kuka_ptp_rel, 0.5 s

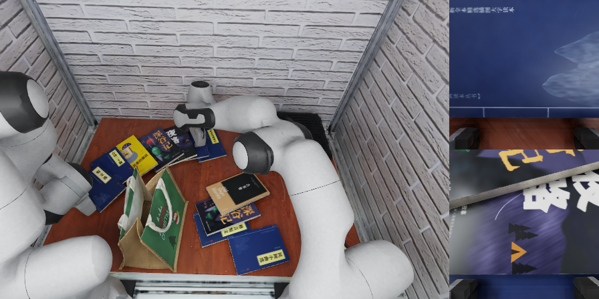R joints 21 65 13 -64 -2 128 -41, 654 89 29, -8 16 -98, 92 40 -2, 78. L joints 19 23 1 -155 -40 178 142, 325 483 12, 2 -1 -100, -60 -80 -1, 78. Camera -115 -40 891, 63 -1 -78, 1 -100 3

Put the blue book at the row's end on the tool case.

L: PTP_REL {A1 -0.45, A2 -0.11, A3 0.38, A4 0.09, A5 -0.42, A6 -0.21, A7 0.32}
